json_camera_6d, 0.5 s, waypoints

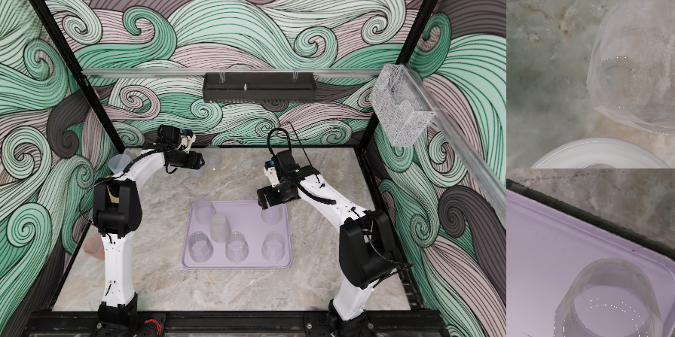R 68 106 894, -28 34 90, 91 -22 36, 96. L -240 -27 1048, 32 11 94, 94 10 -33, 71. Camera 877, -1 -65 -76
{"right": {"position": [0.068, 0.106, 0.894], "rotation": [-0.319, -0.916, 0.245, 0.907, -0.220, 0.359], "gripper": 0.096}, "left": {"position": [-0.240, -0.027, 1.048], "rotation": [0.129, -0.989, 0.070, 0.937, 0.098, -0.335], "gripper": 0.071}}

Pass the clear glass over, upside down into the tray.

{"right": {"position": [0.054, 0.084, 0.851], "rotation": [-0.052, -0.973, 0.227, 0.820, 0.088, 0.565], "gripper": 0.097}, "left": {"position": [-0.192, -0.024, 0.958], "rotation": [-0.180, -0.932, 0.315, 0.847, -0.310, -0.432], "gripper": 0.056}}
